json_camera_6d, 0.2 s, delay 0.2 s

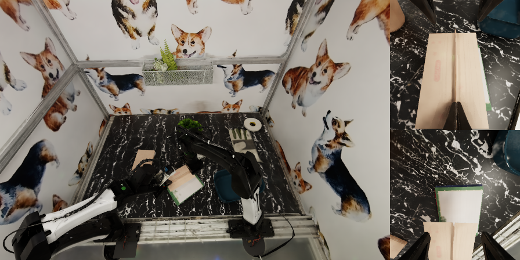R -13 186 816, 4 63 78, 58 62 -53, 65. L -123 254 788, 60 14 79, 55 64 -54, 2. Camera 884, -1 -64 -77
{"right": {"position": [-0.013, 0.186, 0.816], "rotation": [0.817, -0.471, 0.333, 0.575, 0.620, -0.533], "gripper": 0.065}, "left": {"position": [-0.123, 0.254, 0.788], "rotation": [0.580, -0.755, -0.305, 0.549, 0.639, -0.538], "gripper": 0.002}}

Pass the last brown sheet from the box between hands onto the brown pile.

{"right": {"position": [0.083, 0.113, 0.885], "rotation": [0.612, -0.716, 0.335, 0.779, 0.476, -0.408], "gripper": 0.066}, "left": {"position": [-0.217, 0.199, 0.850], "rotation": [0.278, -0.930, -0.239, 0.895, 0.342, -0.287], "gripper": 0.000}}
